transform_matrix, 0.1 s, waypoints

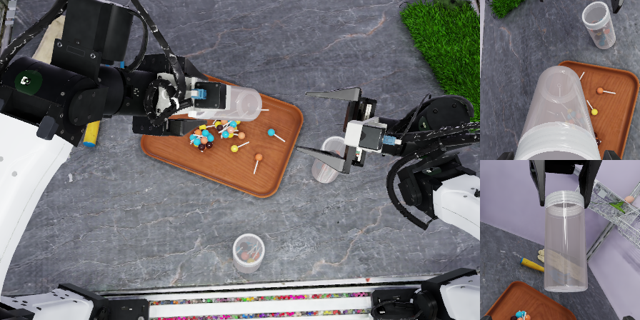R 271 -72 252, 20 98 4, 85 -19 49, 81. L 287 89 304, 27 -67 -69, -90 9 -43, 55. Camera -17 46 864, 35 -2 -94, -4 -100 1
right matrix: -0.493 0.848 0.198 0.271 0.062 -0.192 0.979 -0.072 0.868 0.495 0.042 0.252; gripper: 0.081
left matrix: -0.350 -0.897 0.271 0.287 -0.737 0.086 -0.670 0.089 0.578 -0.434 -0.691 0.304; gripper: 0.055

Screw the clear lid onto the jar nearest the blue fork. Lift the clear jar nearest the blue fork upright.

right matrix: -0.498 0.850 0.169 0.260 0.048 -0.168 0.985 -0.078 0.866 0.499 0.043 0.254; gripper: 0.082
left matrix: -0.350 -0.909 0.226 0.299 -0.814 0.176 -0.553 0.128 0.463 -0.378 -0.802 0.280; gripper: 0.013
